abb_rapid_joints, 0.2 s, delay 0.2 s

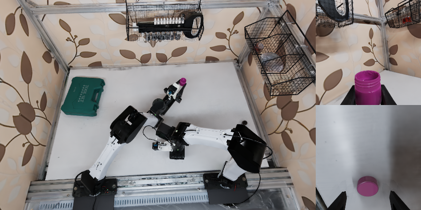R joints 57 93 54 -51 0 -27, 141 -83 36, -1 1 -100, 99 -10 -1, 60. L joints -44 147 86 79 -1 9, 461 -138 167, 68 -65 33, -65 -75 -14, 32. Camera -126 13 964, 50 -2 -86, -5 -100 -1
T_ROB_R: MoveAbsJ [57.2,92.7,53.9,-51.3,0.2,-26.6], vmax, fine, tool0;
T_ROB_R: g_MoveTo 59.7;
T_ROB_L: MoveAbsJ [-44.4,146.5,85.9,78.8,-0.6,9.2], vmax, fine, tool0;
T_ROB_L: g_MoveTo 31.9;

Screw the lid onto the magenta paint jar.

T_ROB_R: MoveAbsJ [57.7,94.9,51.2,-47.2,0.8,-27.1], vmax, fine, tool0;
T_ROB_R: g_MoveTo 59.4;
T_ROB_L: MoveAbsJ [-44.5,146.8,86.0,78.5,-0.5,9.2], vmax, fine, tool0;
T_ROB_L: g_MoveTo 0.0;
